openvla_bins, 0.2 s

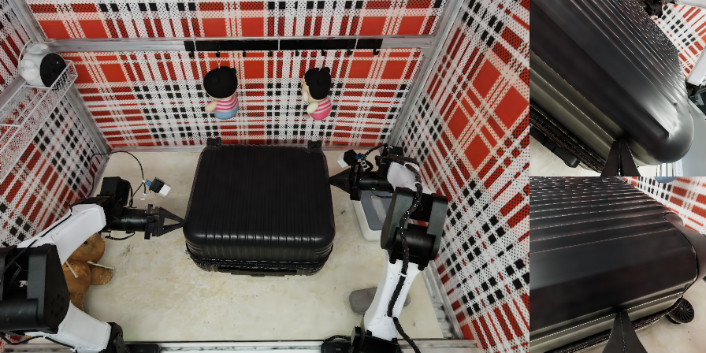R 204 13 917, -88 0 48, 32 -74 59, 0. L -228 126 812, 92 13 38, 35 19 -92, 0. Camera 885, -1 -64 -77

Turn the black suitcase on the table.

128 122 134 132 128 126 0 135 135 120 145 131 135 0
